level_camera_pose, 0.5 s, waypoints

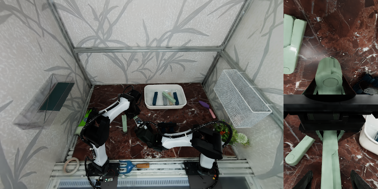R -16 782 375, -36 46 81, 86 -18 48, 61. L -59 787 447, 12 99 11, 85 -16 50, 31. Camera 882, -1 77 64, 100 1 0
R496695344464546581586482548061 L485697362512599511585484550031

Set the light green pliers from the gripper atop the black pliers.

R493698348461546580584482551062 L485697362512599512585484550028
